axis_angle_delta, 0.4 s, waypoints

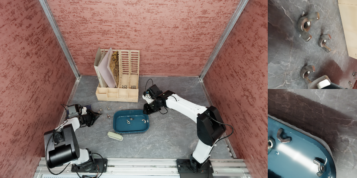R 306 -35 109, 13 38 -91, 43 -85 -29, 32. L 299 299 67, 59 -50 -64, 51 -39 77, 8. Camera -135 51 896, 63 0 -78, 1 -100 0

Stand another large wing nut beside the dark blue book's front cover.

right position: -1.1 6.0 0.2; rotation: -0.21 -0.30 0.93 27.6; gripper: 3.3
left position: 1.4 1.4 -3.0; rotation: -0.25 -0.79 0.57 12.6; gripper: 0.4
